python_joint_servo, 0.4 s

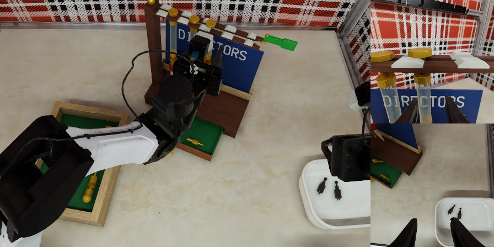R joints -1 48 63 -68 -5 -5, 214 -297 253, 60 7 -80, 8 -100 -3, 42. L joints -47 121 72 54 -22 2, 453 -83 238, 91 -41 9, -42 -91 1, 31. Camera -6 0 755, 47 -4 -88, -2 -100 3
right.servo_j([-0.023, 0.840, 1.098, -1.188, -0.085, -0.088])
right.gripper.move(0.042)
left.servo_j([-0.814, 2.107, 1.260, 0.950, -0.377, 0.039])
left.gripper.move(0.031)

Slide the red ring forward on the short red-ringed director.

left.servo_j([-0.814, 2.111, 1.257, 0.942, -0.376, 0.042])
left.gripper.move(0.032)
